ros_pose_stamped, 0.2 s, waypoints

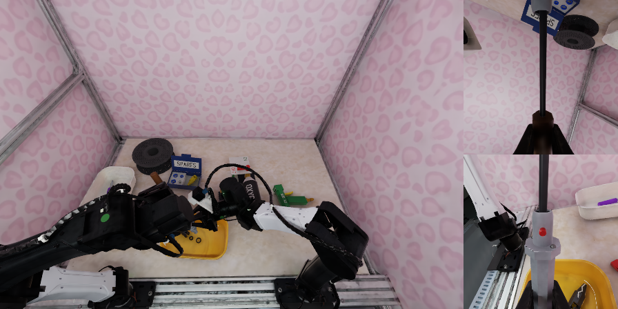R 178 89 181, -18 95 -26, 96 11 -27, 17. L 208 150 337, 89 10 -44, -24 93 -28, 18. Camera -105 -28 828, 66 -4 -75, -2 -100 3
right_pose: {position: {x: 0.1778, y: 0.0894, z: 0.1811}, orientation: {x: -0.588, y: -0.534, z: -0.318, w: 0.517}}
right_gripper: {position: 0.0169}
left_pose: {position: {x: 0.2084, y: 0.1503, z: 0.3375}, orientation: {x: -0.181, y: 0.828, z: -0.053, w: 0.529}}
left_gripper: {position: 0.0180}

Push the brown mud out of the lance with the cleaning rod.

right_pose: {position: {x: 0.1795, y: 0.0914, z: 0.1877}, orientation: {x: -0.577, y: -0.538, z: -0.330, w: 0.519}}
right_gripper: {position: 0.0000}
left_pose: {position: {x: 0.2049, y: 0.1449, z: 0.3227}, orientation: {x: -0.184, y: 0.827, z: -0.054, w: 0.529}}
left_gripper: {position: 0.0000}
